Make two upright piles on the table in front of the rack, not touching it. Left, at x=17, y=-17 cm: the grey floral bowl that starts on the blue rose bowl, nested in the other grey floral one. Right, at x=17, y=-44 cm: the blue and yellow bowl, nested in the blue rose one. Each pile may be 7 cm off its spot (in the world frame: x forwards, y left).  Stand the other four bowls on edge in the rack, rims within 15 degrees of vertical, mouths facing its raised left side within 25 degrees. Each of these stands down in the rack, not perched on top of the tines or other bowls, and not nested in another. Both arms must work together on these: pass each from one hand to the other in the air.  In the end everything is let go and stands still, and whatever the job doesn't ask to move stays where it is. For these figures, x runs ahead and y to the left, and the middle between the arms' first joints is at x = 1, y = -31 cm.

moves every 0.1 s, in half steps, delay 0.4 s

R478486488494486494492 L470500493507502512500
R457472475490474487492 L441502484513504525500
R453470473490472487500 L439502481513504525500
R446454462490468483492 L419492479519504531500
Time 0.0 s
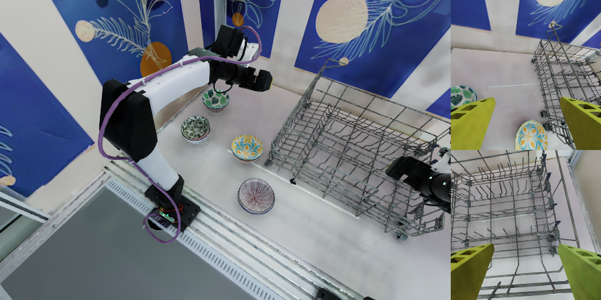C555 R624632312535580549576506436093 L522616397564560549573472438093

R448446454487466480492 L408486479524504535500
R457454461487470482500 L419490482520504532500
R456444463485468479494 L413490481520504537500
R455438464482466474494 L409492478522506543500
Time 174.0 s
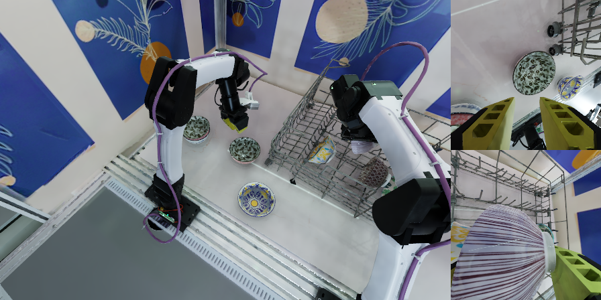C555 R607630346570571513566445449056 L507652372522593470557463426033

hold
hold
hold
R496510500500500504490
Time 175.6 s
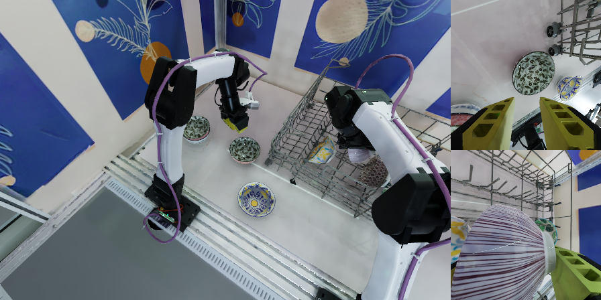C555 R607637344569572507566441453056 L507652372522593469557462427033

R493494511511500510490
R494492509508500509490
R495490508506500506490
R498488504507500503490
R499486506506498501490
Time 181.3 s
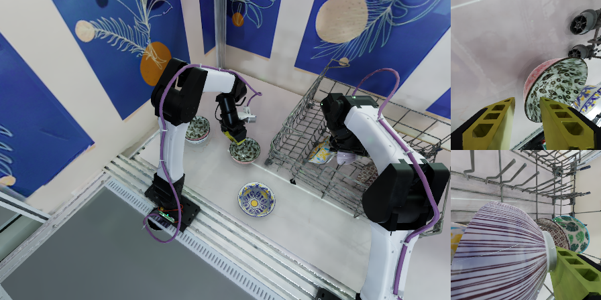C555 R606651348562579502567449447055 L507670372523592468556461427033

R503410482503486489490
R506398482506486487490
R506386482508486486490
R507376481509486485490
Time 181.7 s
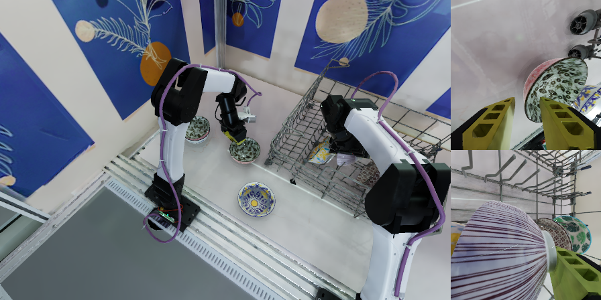C555 R606652347562578503568448448054 L507670372523592468556461427033

R507364481514488484490
R507354484517488482490
R507348484520490483490
R506356487520490483490
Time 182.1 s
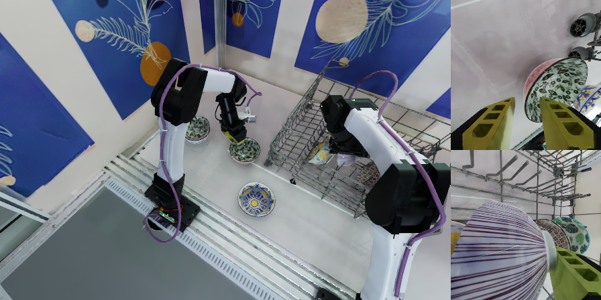C555 R606651347562578503569447451054 L507670372523592468556461427033

R508378490517492485490
R510400496517494485490
R513412513524496485490
R516412523531498486490
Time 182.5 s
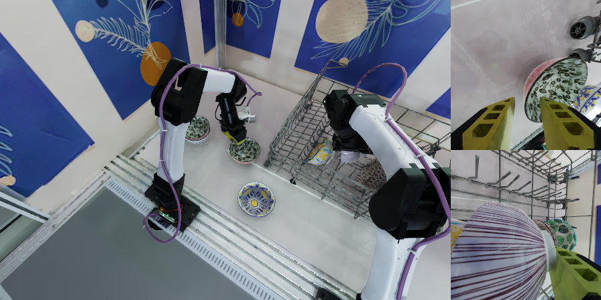C555 R605642346563577507570447452054 L507670372523592468556461427033

R519412528534500486490
R528410530536502485490
R533414527536504485490
R530426522530504484490
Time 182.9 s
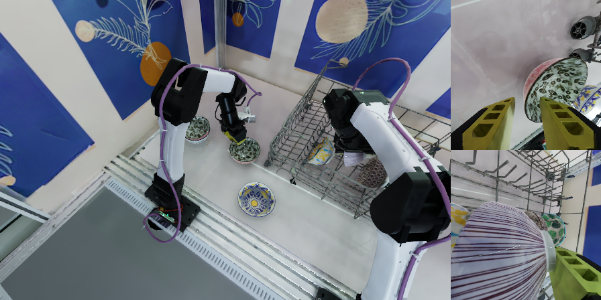C555 R603641342563578503572444460053 L507670372523592468556461427033

R527450517521504485490
R524476516512504485490
R519498512504504488490
R513506506500502493490
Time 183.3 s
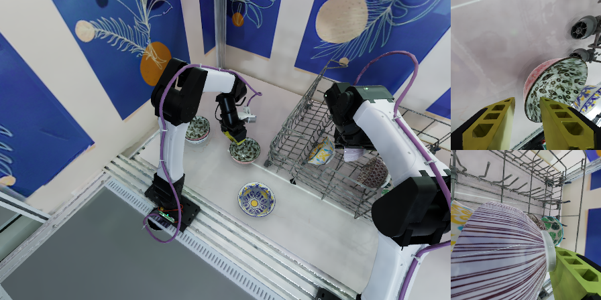C555 R602633343562577511573448455053 L507670372523592468556461427033

R509510504
R504512502
R500514500
R499514498
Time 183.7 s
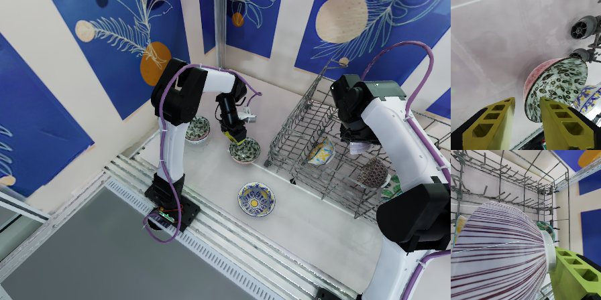C555 R605628345566573516569448451053 L507670372523592468556461427033

R497516499
R497516499
R499514498
R497514499
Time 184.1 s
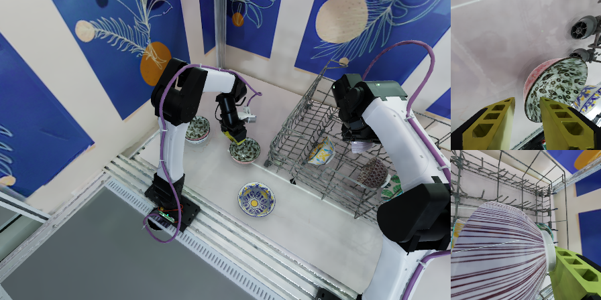C555 R606628345567572516569447450053 L507670372523592468556461427033

R497514499
R497512499
R497512499
R497510499
R497506499
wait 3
R499510498496504498490
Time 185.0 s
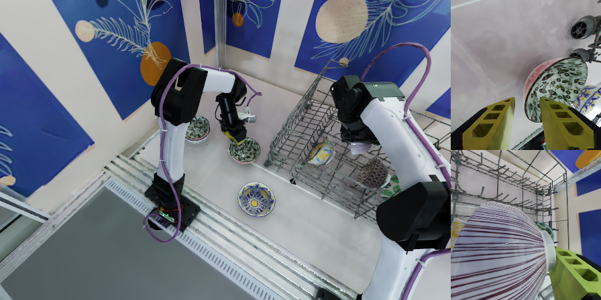C555 R606630345567572515569446451053 L507670372523592468556461427033

R500518496495506496490
R501522494494506494490
R505510492497506495490
R505504490499508494490
R506504491499508494490
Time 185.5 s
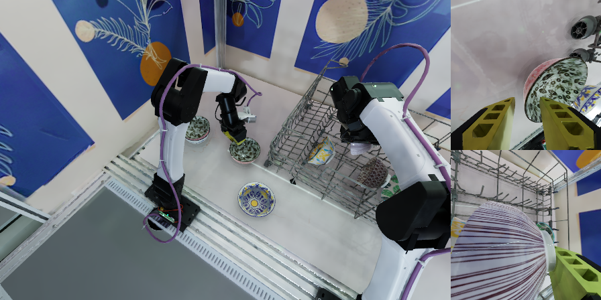C555 R605632346567573513569445452053 L507670372523592468556461427033

R507510489496508493490
R507514489493508493490
R506510487494508494490
R506502487494506494490
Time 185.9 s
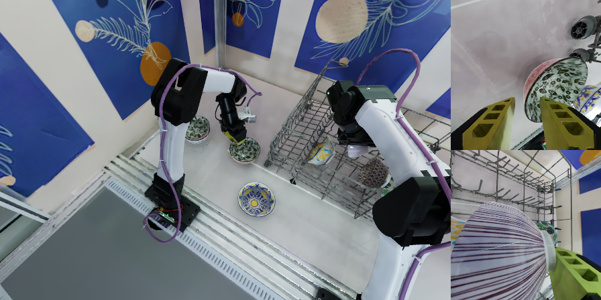C555 R606634346568572511568444452053 L507670372523592468556461427033

R504494488497504495490
R504490488499504494490
R504488488499504494490
R504488488499504494490
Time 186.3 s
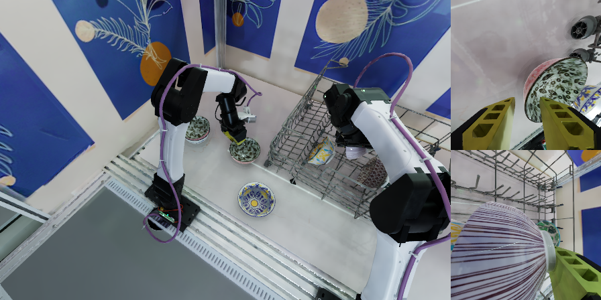C555 R606637346569572508566443452053 L507670372523592468556461427033

R503488489
R502490492
R501492497
R498494501
